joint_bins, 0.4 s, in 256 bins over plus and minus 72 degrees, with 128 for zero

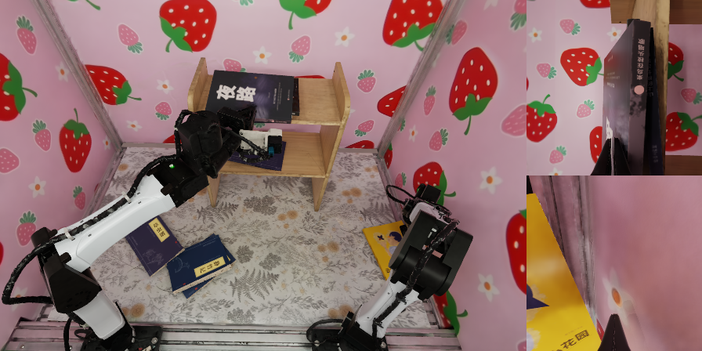R joints -34 106 66 -29 27 -41, 284 -592 60, 1 -55 -83, 3 -83 55, 0. L joints -46 97 101 -3 -21 91, 407 -30 468, 90 -43 1, 1 -1 -100, 3. Camera -120 -62 872, 64 0 -77, 1 -100 1

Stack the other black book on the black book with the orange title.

128 128 128 128 128 128 0 128 128 129 127 128 128 9
